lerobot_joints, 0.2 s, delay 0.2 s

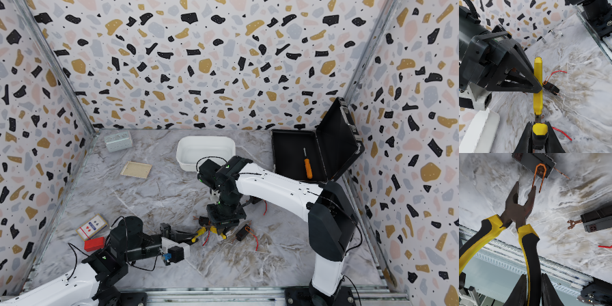R joints 51 104 87 -74 -17 34, 173 -17 134, -23 16 -96, 26 -94 -22, 14. L joints -39 44 7 18 33 52, 146 65 147, 28 -92 -26, -77 -6 -63, 14. Camera -145 -12 855, 66 -4 -75, -3 -100 3
{"right_j1.pos": 50.7, "right_j2.pos": 104.2, "right_j3.pos": 86.7, "right_j4.pos": -73.6, "right_j5.pos": -16.5, "right_j6.pos": 33.6, "right_grip.pos": 15, "left_j1.pos": -39.4, "left_j2.pos": 43.6, "left_j3.pos": 7.1, "left_j4.pos": 17.8, "left_j5.pos": 32.9, "left_j6.pos": 51.6, "left_grip.pos": 15}

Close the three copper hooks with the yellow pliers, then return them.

{"right_j1.pos": 51.5, "right_j2.pos": 104.7, "right_j3.pos": 87.4, "right_j4.pos": -74.6, "right_j5.pos": -18.1, "right_j6.pos": 41.5, "right_grip.pos": 0, "left_j1.pos": -31.9, "left_j2.pos": 47.3, "left_j3.pos": 10.4, "left_j4.pos": 13.9, "left_j5.pos": 45.9, "left_j6.pos": 59.1, "left_grip.pos": 0}
